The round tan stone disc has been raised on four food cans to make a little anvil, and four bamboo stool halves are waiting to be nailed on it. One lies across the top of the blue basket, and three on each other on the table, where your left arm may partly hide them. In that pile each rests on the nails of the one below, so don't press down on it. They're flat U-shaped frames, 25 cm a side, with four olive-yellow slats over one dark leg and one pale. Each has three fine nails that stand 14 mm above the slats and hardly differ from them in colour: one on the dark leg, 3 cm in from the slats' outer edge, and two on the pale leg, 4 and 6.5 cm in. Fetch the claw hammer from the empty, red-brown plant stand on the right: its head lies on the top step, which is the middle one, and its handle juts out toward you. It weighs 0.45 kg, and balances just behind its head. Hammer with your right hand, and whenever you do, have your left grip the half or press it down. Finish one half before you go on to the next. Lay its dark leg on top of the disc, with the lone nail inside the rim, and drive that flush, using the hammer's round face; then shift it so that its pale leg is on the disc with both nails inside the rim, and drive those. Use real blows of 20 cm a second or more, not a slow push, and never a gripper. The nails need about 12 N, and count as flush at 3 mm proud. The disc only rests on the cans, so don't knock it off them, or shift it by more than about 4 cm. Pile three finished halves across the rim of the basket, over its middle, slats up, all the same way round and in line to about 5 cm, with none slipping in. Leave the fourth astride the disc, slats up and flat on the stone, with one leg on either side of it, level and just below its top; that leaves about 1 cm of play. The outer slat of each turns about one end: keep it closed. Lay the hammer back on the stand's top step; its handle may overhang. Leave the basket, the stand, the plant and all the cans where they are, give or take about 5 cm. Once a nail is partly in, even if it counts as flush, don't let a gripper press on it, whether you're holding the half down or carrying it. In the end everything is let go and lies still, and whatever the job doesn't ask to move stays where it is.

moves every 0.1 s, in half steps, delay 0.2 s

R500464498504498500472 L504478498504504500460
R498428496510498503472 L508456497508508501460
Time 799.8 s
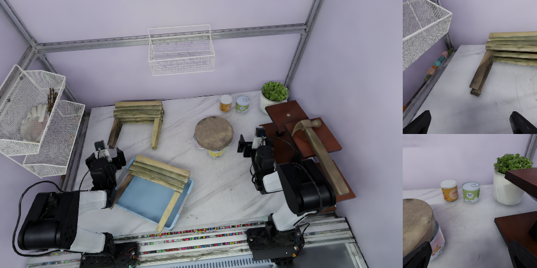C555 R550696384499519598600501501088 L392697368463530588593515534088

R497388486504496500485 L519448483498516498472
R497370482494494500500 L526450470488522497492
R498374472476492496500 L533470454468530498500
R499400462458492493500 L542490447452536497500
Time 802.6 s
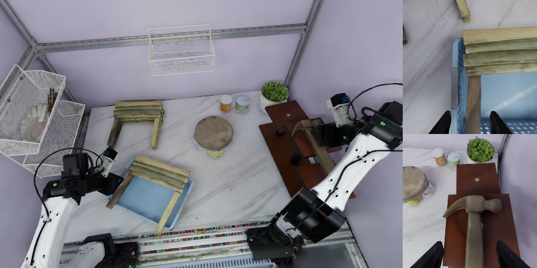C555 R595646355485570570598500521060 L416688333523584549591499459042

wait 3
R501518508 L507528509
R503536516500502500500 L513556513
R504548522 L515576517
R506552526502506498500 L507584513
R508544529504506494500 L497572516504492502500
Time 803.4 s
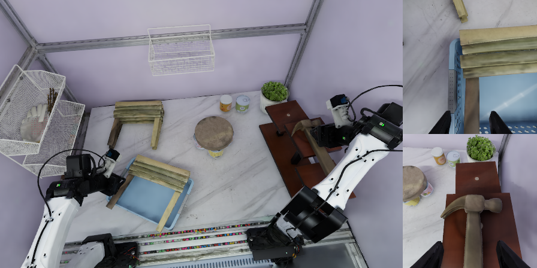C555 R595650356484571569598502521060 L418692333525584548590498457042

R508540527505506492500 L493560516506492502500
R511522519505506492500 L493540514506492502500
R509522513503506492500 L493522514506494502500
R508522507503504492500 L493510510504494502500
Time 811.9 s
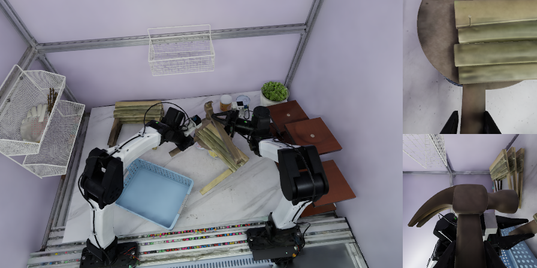C555 R506668386408504539505600501027 L483703382541585532561501421025

R501432490492502499490
R507342486 L504484506504500498490
R511356493 L505462514508500495490
R518424499 L503440512506500496490
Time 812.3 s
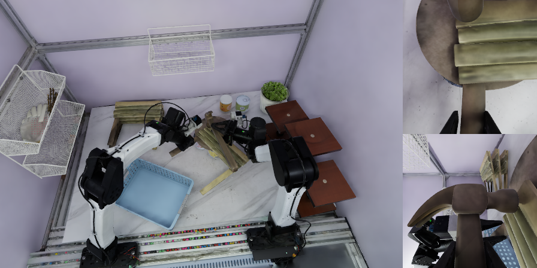C555 R506677386408505540506600500027 L483703381541585532561501420025

R524494504472500498490 L501420508504500498490
R526518506466500496490 L498416506502500498490
R522496504476500498490 L493416510504498496490
R510482497488498499490 L493426520510496495490
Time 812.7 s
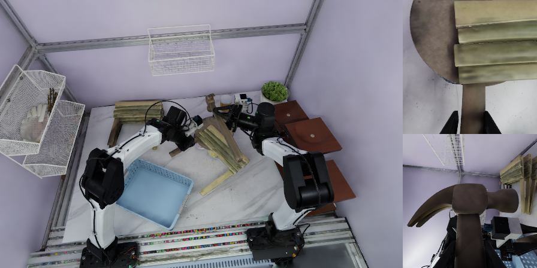C555 R509659386408503540505600504027 L484701378539588527559498419025

R503478492 L494434528515496493490
R501488490 L496438534517496491490
R501494492 L499436538519496489490
R500496494 L501432542521496489490
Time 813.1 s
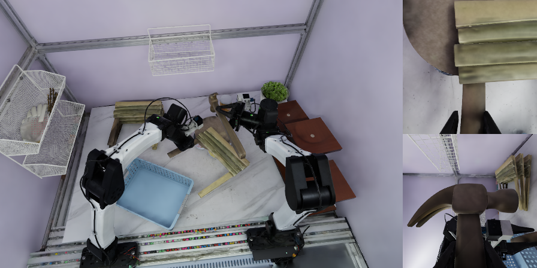C555 R510657387409505540505600500027 L483700376537590522559496419025

R500494494 L503432544523496488490
R500492494 L503440538521496489490
R502492496 L500456528517498491490
R500494498 L497464520512498495490
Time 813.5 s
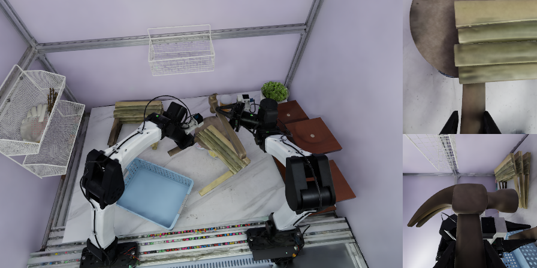C555 R510658386408506539505600499027 L484697378539589525559497419025

L497466514510498495490
L501470508508500497490
L502474504506500496490
L502484502
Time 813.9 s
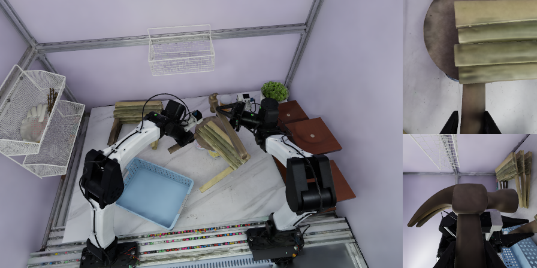C555 R510657386408505539505600499027 L483694380540587529560499420025

L500494500
hold
L500506498
L500506498
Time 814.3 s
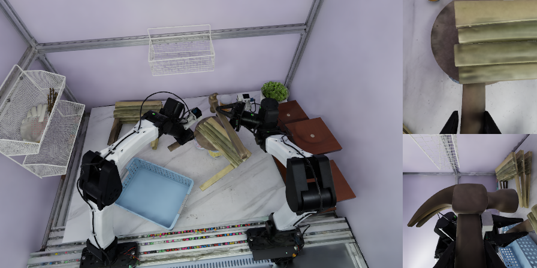C555 R510657386408505539505600499027 L484691381541585531560500420025

L500506498
L500506498
L500506498
L500504498
L500504498
L500506498
R504500500500508500490 L485500507498494500490
R508498501500516500490 L473496514496488500490
R514498499500528500490 L446490532494478500490
R520502497500538500490 L423486547492466499490
R518510495498536500490 L404492557494458500490
R514514499496530500490 L396508561492452501490
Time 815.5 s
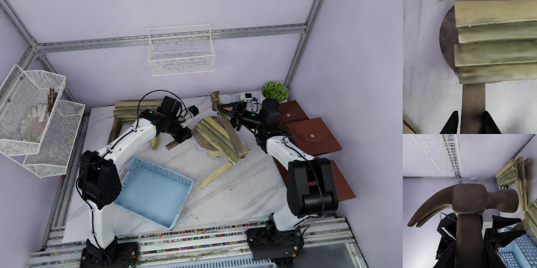C555 R512655386411505546505600500027 L480689384540585533564500423025

R512516505496522500490 L394526559492452503490
R510518505496516500490 L396530559492452503490
R506520502496510500490 L416548550492460503490
R502520498496506500490 L437568544494466506490
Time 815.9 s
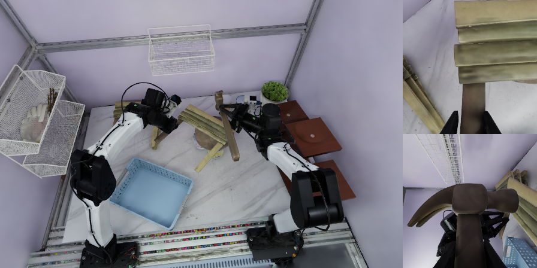C555 R514654386418504557505600500027 L464686393534585541579498439025

R500532494 L464580528494478506490
R498546494 L481588519494486506490
R498558494 L491590507492492503490
R498556500 L493586508494494504490
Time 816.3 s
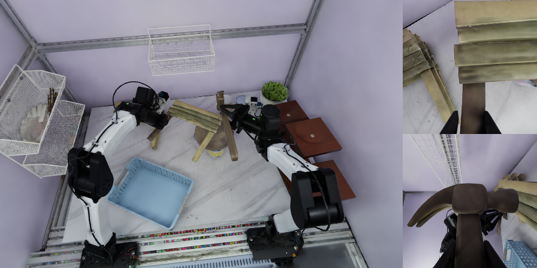C555 R514656386419505559505600498027 L454689399527585545587498451025

R500554504 L495582508496494504490
R500554506 L495576508496494504490
R498538504 L495564508496494504490
R498522502 L493554508496494504490
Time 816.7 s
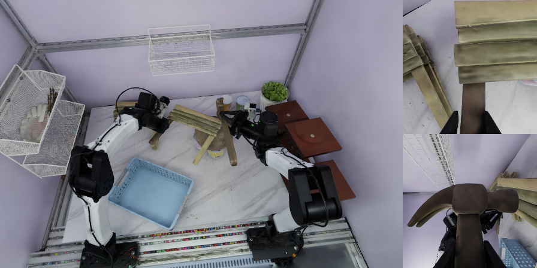C555 R514663385420506559505600497027 L454696399527585545588497452025

R500510502 L494548506496494504490
R498510500 L494548502494494506490
R498514500 L494548500492496505490
R498516500 L492548499492494505490
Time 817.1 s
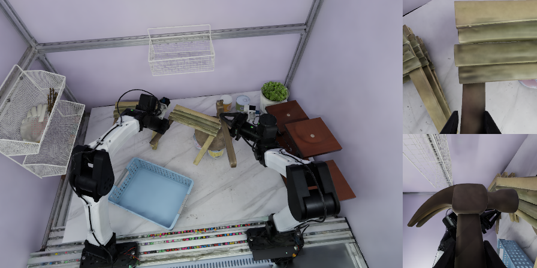C555 R514665385420505559505600498027 L454698400527585546588498452025

R498518502 L492544497492496505490
R500514502 L494530498496496504490
R500508502 L496512500
L494508498
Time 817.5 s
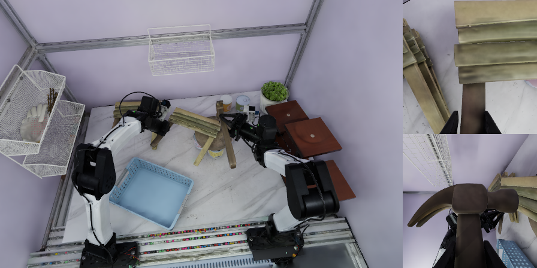C555 R514667385420505559505600498027 L453702400526586544589497454025

L494506496
L494506496
L494506496
L494506496
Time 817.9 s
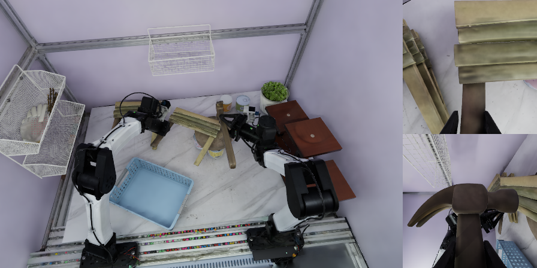C555 R514667385420505560505600498027 L454703400526586544589497454025

L494506496
L494506496
L494506496
L494506496
L494504496
L494504496
R496502502 L496504496
R490502503498498502490 L496504496
R488502503 L496504496
R492498505 L496504496
R496594506 L496504496
R500692506 L496504496
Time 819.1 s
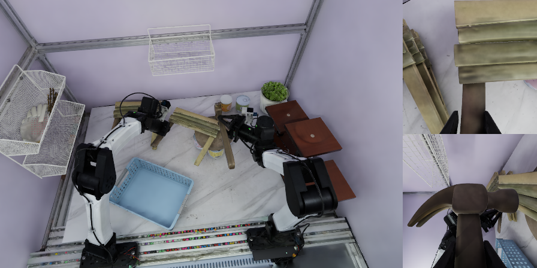C555 R513669385419506558505600496027 L454703400526586545589497454025

R502578500 L496504496
R505398492 L496504498
R501356486490502499490 L496502498
R495380484
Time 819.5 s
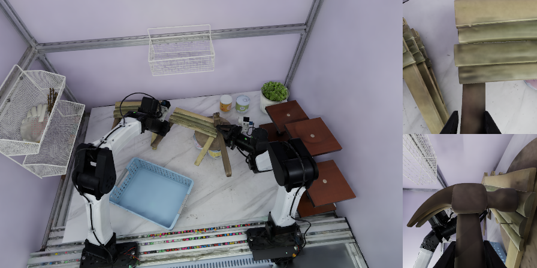C555 R512685386419504558505600499027 L454703400526586544589497455025

R489462479
R484538477478502496490
R487548479476504496490
R493526479486504497490
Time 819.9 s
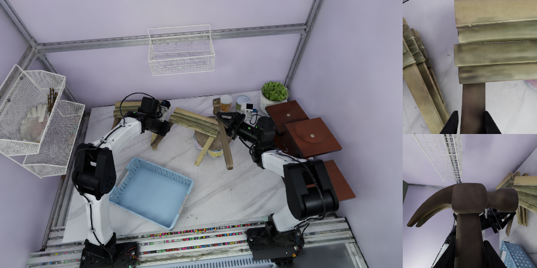C555 R510663383418499558503600506027 L454703400526586544589497455025

R501600490496504500490
R504690494
R504570496
R504394494
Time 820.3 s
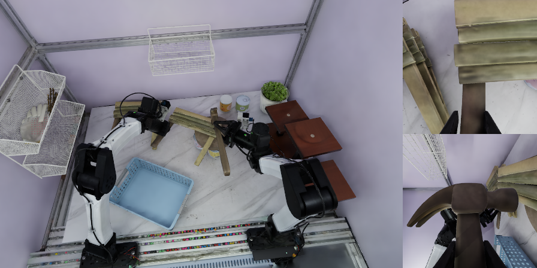C555 R509676381418505558505600498027 L454703400526586544589497455025

R518342501490504499490 L501480508504502500490
R523352514 L505460516508502499490
R536420531492502499490 L503438512506502498490
R547488539472502494490 L503422508
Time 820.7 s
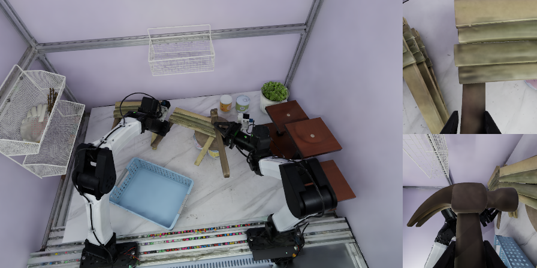C555 R509666380418499558503600506027 L453703400525586545589497455025

R544502533470500494490 L506424500500502496490
R532480524482498497490 L512430497499502492490
R513476511492496499490 L520440501501504486490
R504482502496494500490 L528452506505504482490
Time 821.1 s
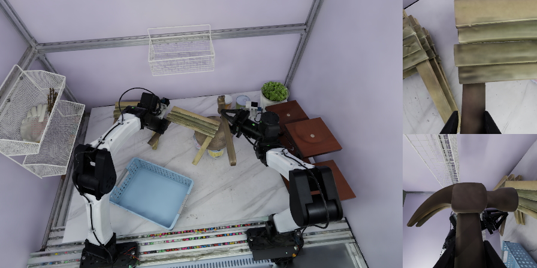C555 R516659386421503561504600500027 L451698399518589542589503455025

R500488498496494500490 L533458512508506478490
R500488500 L533460514508506478490
R502484502 L533460514508506478490
R502482502 L535460514509506479490
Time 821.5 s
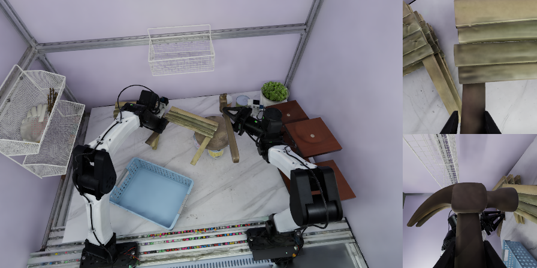C555 R517659386420505560504600497027 L449696398516590540590504456025

R502484502 L533462516509504479490
R502490500 L533464518509504479490
R502496500 L533466516509504479490
L527474514507504482490
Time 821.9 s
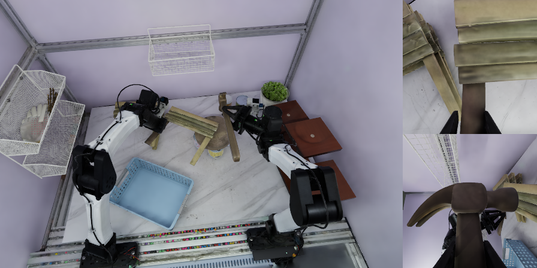C555 R516657387419505558504600498027 L450695398516590540589504455025

R502496500 L520484507505502486490
R502494500 L512490505503502492490
R502494500 L506492502
R500494500 L502494502
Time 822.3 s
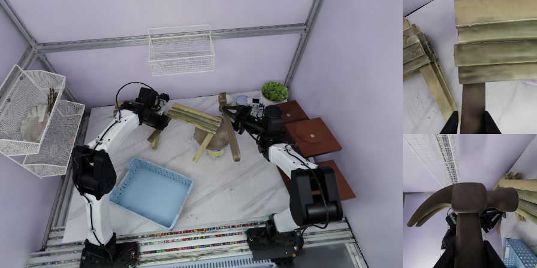C555 R517657387419505558504600497027 L453692400524587542589498454025

R500496498 L500496502
L498496502
hold
hold
